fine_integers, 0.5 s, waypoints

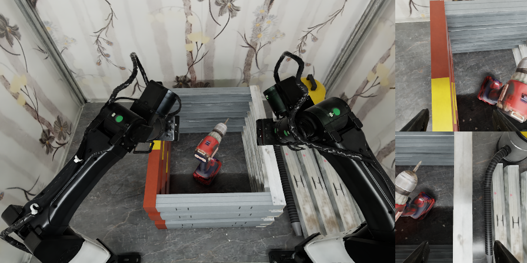R 289 -194 325, 49 -1 -87, 0 -100 1, 70. L 327 117 321, 60 -9 -80, -10 -99 4, 71. Camera -81 20 876, 57 -1 -82, -2 -100 -1
28872,-19427,32537,30329,66,7885,7027,32673,11667,32107,29118,-1295,9720,7054

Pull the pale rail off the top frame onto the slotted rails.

28857,-19435,32528,30336,91,7887,6980,31043,14584,31581,30436,-222,7992,6976
